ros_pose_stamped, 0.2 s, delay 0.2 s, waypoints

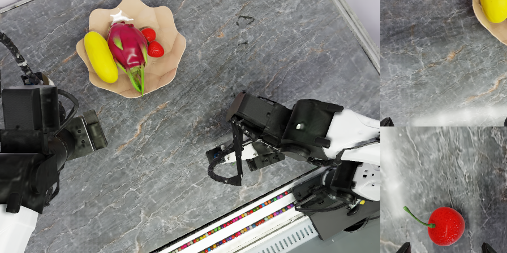R 168 -150 56, 9 20 -98, 99 -12 7, 59. L 334 158 161, 38 -6 -92, -16 -99 0, 93. Camera 145 4 747, 17 -9 -98, -45 -89 1
right_pose: {position: {x: 0.1677, y: -0.1501, z: 0.0560}, orientation: {x: -0.742, y: -0.661, z: -0.099, w: 0.044}}
right_gripper: {position: 0.0593}
left_pose: {position: {x: 0.3343, y: 0.1578, z: 0.1613}, orientation: {x: 0.977, y: -0.080, z: 0.198, w: 0.016}}
left_gripper: {position: 0.0926}

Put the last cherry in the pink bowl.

right_pose: {position: {x: 0.1747, y: -0.1426, z: 0.0231}, orientation: {x: -0.740, y: -0.662, z: -0.110, w: 0.046}}
right_gripper: {position: 0.0606}
left_pose: {position: {x: 0.3339, y: 0.1577, z: 0.1616}, orientation: {x: 0.977, y: -0.078, z: 0.197, w: 0.015}}
left_gripper: {position: 0.0932}
